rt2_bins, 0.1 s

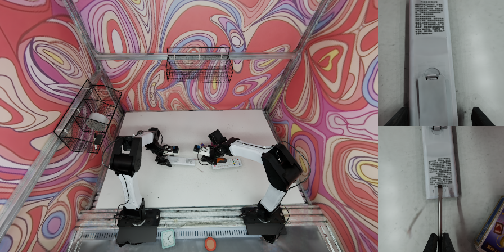R 285 -28 63, 9 54 -83, 98 -17 -1, 4. L 305 166 25, -15 -56 -81, -99 15 8, 63. Camera -141 57 891, 64 -1 -77, -2 -100 -1

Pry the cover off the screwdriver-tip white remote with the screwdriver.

0 128 128 128 128 128 128 255 128 126 128 131 128 126 72
